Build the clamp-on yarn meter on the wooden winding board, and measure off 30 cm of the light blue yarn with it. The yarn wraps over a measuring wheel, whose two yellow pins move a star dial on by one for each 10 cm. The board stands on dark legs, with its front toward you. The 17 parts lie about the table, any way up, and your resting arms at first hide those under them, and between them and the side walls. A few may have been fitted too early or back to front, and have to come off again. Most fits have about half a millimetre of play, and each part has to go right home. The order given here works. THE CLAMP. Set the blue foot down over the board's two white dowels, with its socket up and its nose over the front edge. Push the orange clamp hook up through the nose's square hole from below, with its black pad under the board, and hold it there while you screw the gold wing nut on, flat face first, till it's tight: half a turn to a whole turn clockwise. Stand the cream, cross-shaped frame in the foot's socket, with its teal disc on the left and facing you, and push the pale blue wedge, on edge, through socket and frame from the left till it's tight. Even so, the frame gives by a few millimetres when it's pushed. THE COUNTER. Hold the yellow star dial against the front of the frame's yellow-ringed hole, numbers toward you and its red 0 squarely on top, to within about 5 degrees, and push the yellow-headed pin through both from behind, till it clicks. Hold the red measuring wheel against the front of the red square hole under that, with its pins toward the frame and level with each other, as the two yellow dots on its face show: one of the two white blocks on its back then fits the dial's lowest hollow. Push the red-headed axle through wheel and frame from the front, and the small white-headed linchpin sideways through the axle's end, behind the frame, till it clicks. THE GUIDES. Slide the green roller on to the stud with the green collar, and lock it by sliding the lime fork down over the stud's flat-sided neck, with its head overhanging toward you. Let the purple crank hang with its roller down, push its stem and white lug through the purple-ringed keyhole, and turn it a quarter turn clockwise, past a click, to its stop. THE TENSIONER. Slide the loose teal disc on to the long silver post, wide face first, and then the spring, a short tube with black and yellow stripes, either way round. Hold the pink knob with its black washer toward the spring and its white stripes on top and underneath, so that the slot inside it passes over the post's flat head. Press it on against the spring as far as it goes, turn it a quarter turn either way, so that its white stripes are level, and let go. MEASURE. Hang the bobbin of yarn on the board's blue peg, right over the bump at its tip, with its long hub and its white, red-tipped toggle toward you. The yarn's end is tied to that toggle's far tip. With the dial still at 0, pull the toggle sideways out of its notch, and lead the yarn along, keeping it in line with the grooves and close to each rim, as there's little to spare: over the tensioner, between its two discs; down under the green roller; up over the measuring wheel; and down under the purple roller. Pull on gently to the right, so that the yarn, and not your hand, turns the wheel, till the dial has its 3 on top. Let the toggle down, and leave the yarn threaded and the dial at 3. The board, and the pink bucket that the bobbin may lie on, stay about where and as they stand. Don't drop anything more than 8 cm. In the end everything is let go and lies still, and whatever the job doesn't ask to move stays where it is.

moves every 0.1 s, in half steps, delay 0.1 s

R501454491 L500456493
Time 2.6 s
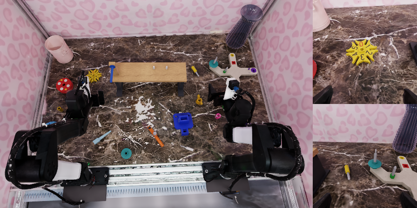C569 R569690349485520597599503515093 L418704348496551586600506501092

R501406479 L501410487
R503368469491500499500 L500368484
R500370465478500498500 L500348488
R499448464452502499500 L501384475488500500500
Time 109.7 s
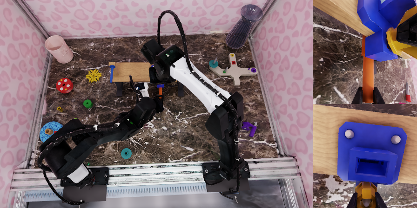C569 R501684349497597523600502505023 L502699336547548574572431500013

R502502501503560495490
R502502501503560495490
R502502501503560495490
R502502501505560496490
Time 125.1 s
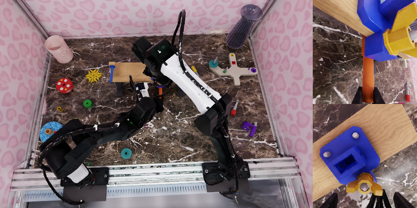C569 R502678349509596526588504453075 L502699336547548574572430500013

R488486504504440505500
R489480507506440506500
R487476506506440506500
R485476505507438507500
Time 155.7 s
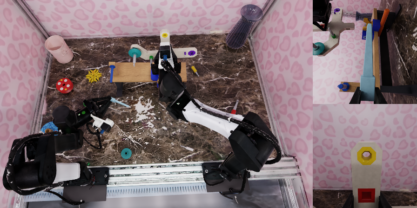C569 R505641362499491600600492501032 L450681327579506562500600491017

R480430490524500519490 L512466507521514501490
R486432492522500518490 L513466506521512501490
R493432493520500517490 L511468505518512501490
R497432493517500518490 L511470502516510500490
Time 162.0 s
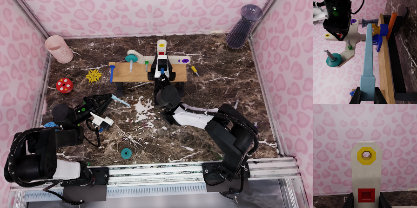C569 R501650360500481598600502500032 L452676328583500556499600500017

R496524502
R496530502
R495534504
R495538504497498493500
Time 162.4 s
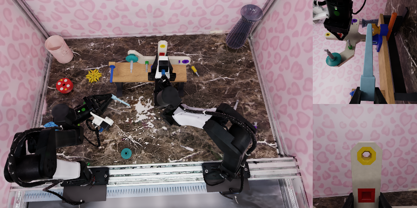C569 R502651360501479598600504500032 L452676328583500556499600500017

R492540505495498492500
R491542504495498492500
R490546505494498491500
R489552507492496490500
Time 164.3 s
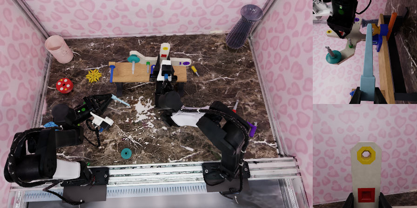C569 R503652359503474596600509499032 L452676328583500556499600501017

R481520512487498483500
R482526510489498484500
R483532508489498487500
R483534508491498485500
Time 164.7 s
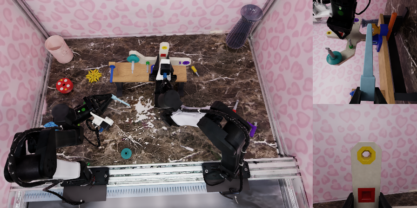C569 R503651359503475597600508499032 L452676328583500556499600501017

R483538508489498487500
R483544508489498487500
R483550508489498487500
R483552508488498486500
R483558508488496486500
R482564510486496484500
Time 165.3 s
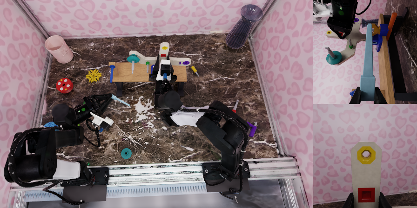C569 R503652359504473596600508498032 L452676328583500556499600501017

R482570510486496484500
R481570512484496483500
R479570511483496482500
R479568511484496481500
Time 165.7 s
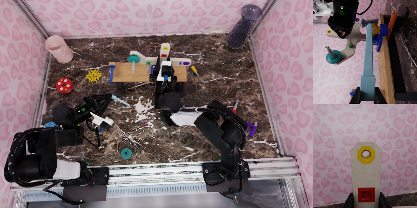C569 R504652359505471596599510498032 L452676328583500556499600501017

R478568513482496480500
R477568511482496480500
R477568511482496480500
R477568511482496480500
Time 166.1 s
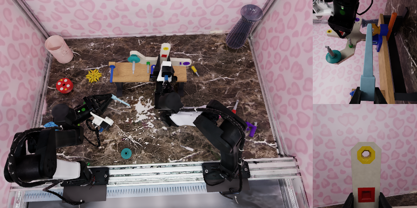C569 R504652359505471595599511498032 L452676328583500556499600501017

R477568511480496479500
R477566511480496479500
R476568513480496479500
R476562513480496479500
R476554513480496479500
R476552513482496480500
R476548513482496480500
R476542513483496478500
R476540513483496478500
R476534513483496478500
R476528513483496478500
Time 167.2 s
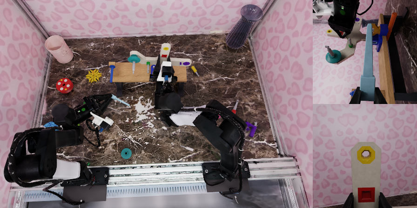C569 R504652359505471595599511498032 L452676328583500556499600501017

R476526513485496479500
R478520513485498479500
R479514511486498480500
R479512511488498481500
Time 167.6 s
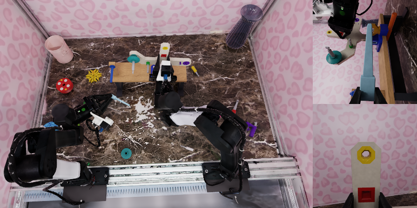C569 R503652359504472596600509498032 L452676328583500556499600501017

R480520509489498484500
R482528510489498484500
R483532508491498485500
R483534508491498485500
R483540508491498485500
R483546508491498485500
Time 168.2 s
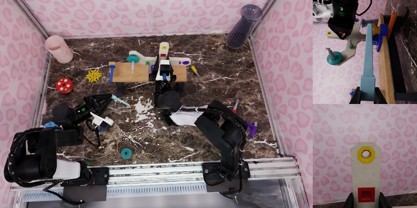C569 R503652359504472596600507498032 L452676328583500556499600501017

R483552508489498484500
R483554508488498486500
R482560510486498484500
R482564510486498484500
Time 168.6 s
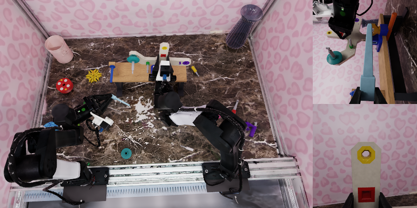C569 R503652359504471596600508498032 L452676328583500556499600501017

R482570510484496483500
R479572511484496483500
R479572511483496482500
R479572511483496482500
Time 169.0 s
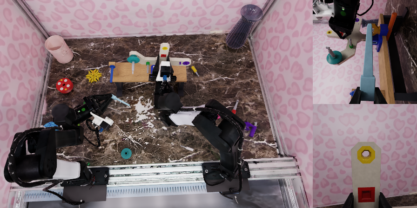C569 R503652359504470595600508498032 L452676328583500556499600501017

R479572511483496482500
R481572512483496482500
R479572511483496482500
R479572511483496482500
R481572512483496482500
R481572512483496482500
R479566511484496483500
R481560512484496483500
R481558512484498483500
R481552512485498482500
R481546512485498482500
R481544512485498482500
R481538512485498482500
R482532510487498483500
R482530510487498483500
R482524510487498483500
R482518510487498483500
R482516510487498483500
R484520511488498486500
R485528509488498486500
R485528509489498487500
R485534509489498487500
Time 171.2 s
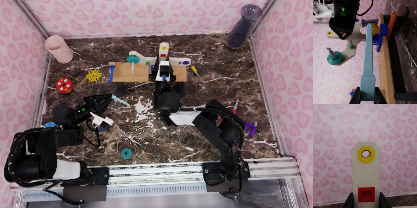C569 R503652359504471596600507498032 L452676328583500556499600501017

R485540509489498487500
R485546509489498487500
R485548509489498487500
R485554509489498487500
R483560508488498486500
R483566508488498486500
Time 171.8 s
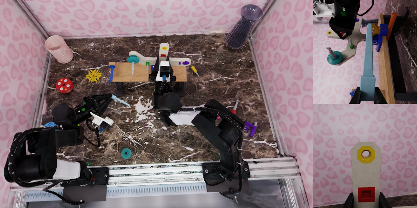C569 R503652359504470595600508498032 L452676328583500556499600501017

R485568509488498486500
R485568509488498486500
R485566509487498487500
R488564509488498488500
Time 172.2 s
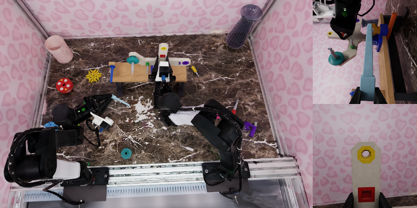C569 R502653359503470595600506498032 L452676328583500556499600501017

R488562509487498490500
R489560507487498490500
R489558507487498490500
R489558507489498491500
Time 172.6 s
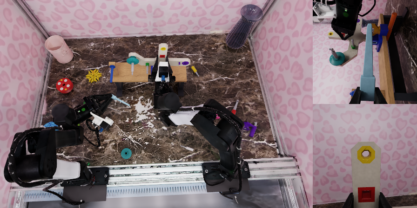C569 R502654360503471596600505498032 L452676328583500556499600501017

R489558507489498491500
R486562508489498491500
R500500500500500500500
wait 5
R499502502498500499514
R499504502498500499505
hold
hold
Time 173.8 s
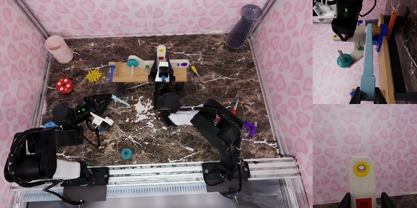C569 R502654359503471596600507499038 L452676328583500556499600501017

hold
hold
hold
R497502505488498493500
R494502510476496490500
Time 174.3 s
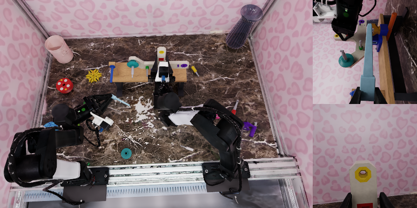C569 R502655360502472596600505499037 L452676328583500556499600501017

R494498510475496492500
R498494508483496497500
R497504505489498498500
R497510505492498498500
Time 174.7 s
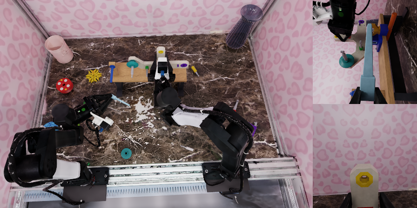C569 R501654360500481598600501501037 L452676328583500556499600501017

R500502504
R501494503
R502490501
R503486502
